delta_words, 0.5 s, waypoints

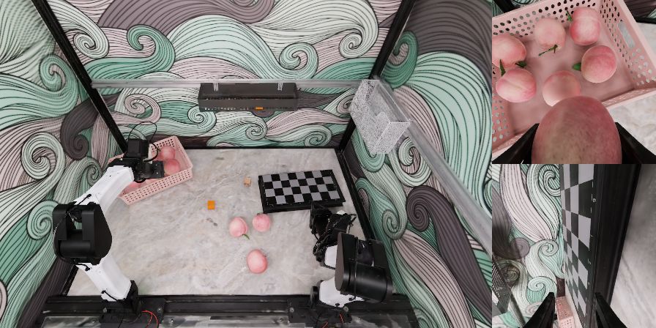R 268 819 463, -9 32 94, 3 95 -32, 37. L -386 748 593, -11 81 57, 98 1 18, 67. Camera 902, 0 76 65, 100 0 0

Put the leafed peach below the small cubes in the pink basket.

R right 0 close 1 L left 64 down 35 away 105 tipaway 1 cw 2 close 6
